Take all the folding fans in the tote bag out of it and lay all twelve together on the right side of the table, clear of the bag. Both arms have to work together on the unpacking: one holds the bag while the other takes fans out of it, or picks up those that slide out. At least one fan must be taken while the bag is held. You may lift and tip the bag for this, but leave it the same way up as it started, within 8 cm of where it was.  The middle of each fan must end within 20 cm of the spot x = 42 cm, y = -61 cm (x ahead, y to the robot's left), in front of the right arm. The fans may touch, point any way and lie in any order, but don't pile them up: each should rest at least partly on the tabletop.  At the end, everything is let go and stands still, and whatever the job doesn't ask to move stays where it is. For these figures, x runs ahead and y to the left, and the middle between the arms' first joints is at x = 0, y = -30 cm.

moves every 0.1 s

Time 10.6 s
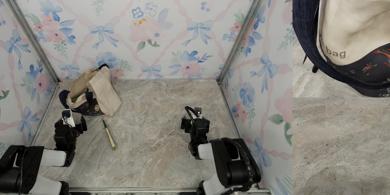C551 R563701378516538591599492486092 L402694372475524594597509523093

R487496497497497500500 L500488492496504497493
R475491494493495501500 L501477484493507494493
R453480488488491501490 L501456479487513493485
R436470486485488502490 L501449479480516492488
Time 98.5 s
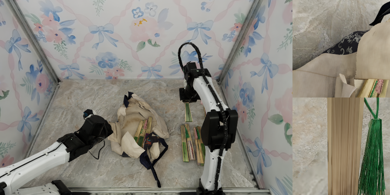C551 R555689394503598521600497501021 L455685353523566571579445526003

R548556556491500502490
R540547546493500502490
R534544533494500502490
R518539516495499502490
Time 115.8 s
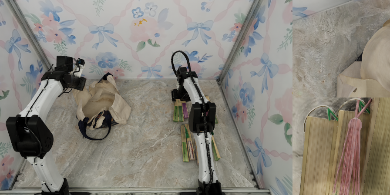C551 R551714414500599516600499506071 L408668412497577564594524477003

R505508503500500501513 L478501553505524503499
R505507503500500500512 L487508537503520501499
R505506501 L493513526502516499499
R504493499 L498517516501513498499
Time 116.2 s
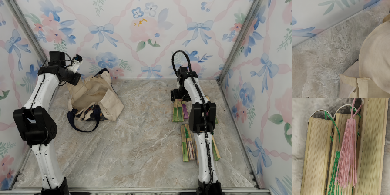C551 R551714415500598517600499506082 L401671424503576565588529463003

R503480497 L499519516501511497499
R504462487502499500500 L500513514502508496499
R508452476503499500500 L501506512503505496499
R515449458502500500500 L503498510504504495499
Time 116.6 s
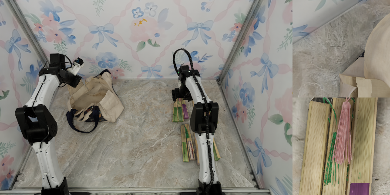C551 R552708410500599515600499506082 L400677425506578563586528457003

R519436460509500500500 L504495510505503496499
R523435457511500500500 L503495510505503495522
R524441456511499500500 L503495510505503496522
R524449455509499500500 L502497508504502496531
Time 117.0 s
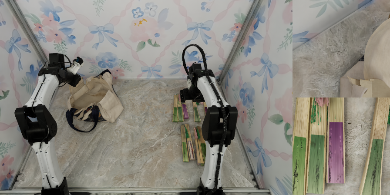C551 R560690394500598522600499505082 L400675426509575565586528457026

R523456453507499500500 L502500505502501497517
R518464460506498500500 L501492494500501498509
R513470468505498500500 L499484484
R505481481503498500500 L495471471
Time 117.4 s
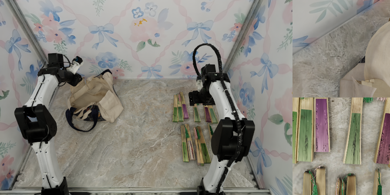C551 R567679383501596528600498504082 L400675427511574566586526456039

R501491489 L493459459
R499497492 L493451448
R499498492 L495449443
R499497492 L498462435
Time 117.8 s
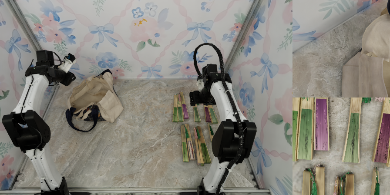C551 R567679382501596528600498505082 L397661415511572568586527457039

R499497492 L501477429497500500500
R499496494 L502490435496500500500
R499495496 L502492446497500501500
R500496498 L502494466
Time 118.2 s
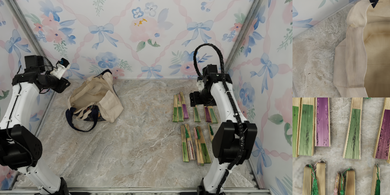C551 R566678381500596528600498506082 L397656399511573568586527457039

R500498499 L502498479
L501501486
L501502487497500500500
L501502487497500500500
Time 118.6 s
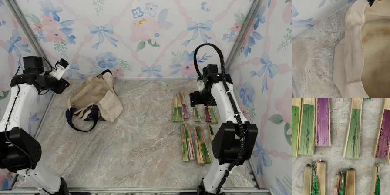C551 R566677381500596528600498506082 L397656398511573568586527457039

L501502487497500500500
L501501488
L501498491
L500496495
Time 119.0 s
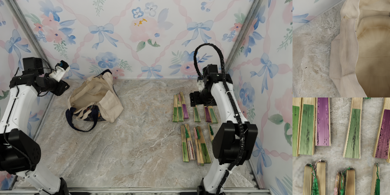C551 R566677381500596528600498506082 L397656395511574566586526456039

L500499498
hold
hold
hold
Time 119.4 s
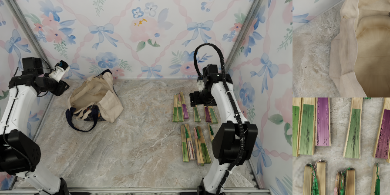C551 R566677381500596528600498506082 L397656395511574566586526456039

hold
hold
hold
hold
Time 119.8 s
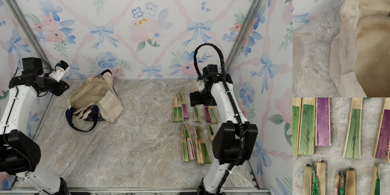C551 R566677381500596528600498506082 L397656394511574566586526456039

hold
hold
hold
hold
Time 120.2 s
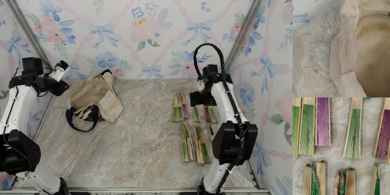C551 R566677381500596528600498506082 L397656394511574566586526456039

done
